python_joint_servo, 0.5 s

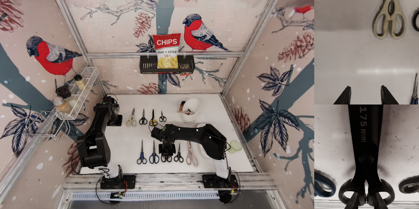R joints 61 116 82 -63 -14 58, 136 10 29, -28 1 -96, 0 -100 -1, 18. L joints 8 90 75 -63 3 9, 319 342 138, 20 0 -98, -1 -100 0, 38. Camera -148 70 883, 65 0 -76, -1 -100 0
right.servo_j([1.059, 2.029, 1.424, -1.102, -0.240, 1.012])
right.gripper.move(0.018)
left.servo_j([0.146, 1.574, 1.315, -1.108, 0.058, 0.150])
left.gripper.move(0.038)

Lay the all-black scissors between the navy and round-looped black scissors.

right.servo_j([1.065, 2.055, 1.403, -1.076, -0.248, 1.017])
right.gripper.move(0.000)
